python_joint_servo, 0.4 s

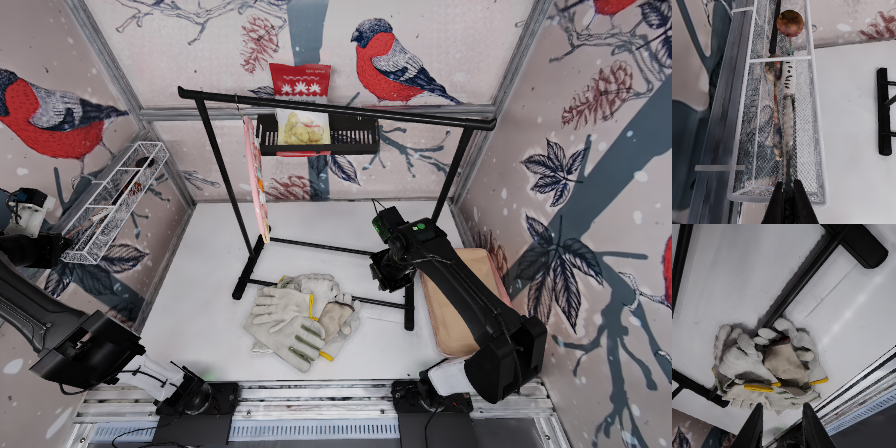R joints 25 80 79 -77 -7 88, 235 -173 208, 11 21 -97, -88 -43 -19, 29. L joints 61 90 120 -88 35 55, 238 532 389, 70 10 -70, -1 -99 -15, 7. Camera -128 -58 873, 65 0 -76, -1 -100 -1
right.servo_j([0.430, 1.403, 1.374, -1.352, -0.127, 1.540])
right.gripper.move(0.029)
left.servo_j([1.064, 1.579, 2.099, -1.540, 0.617, 0.957])
left.gripper.move(0.007)

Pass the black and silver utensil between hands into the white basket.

right.gripper.move(0.030)
left.servo_j([0.936, 1.614, 1.969, -1.289, 0.558, 0.838])
left.gripper.move(0.000)
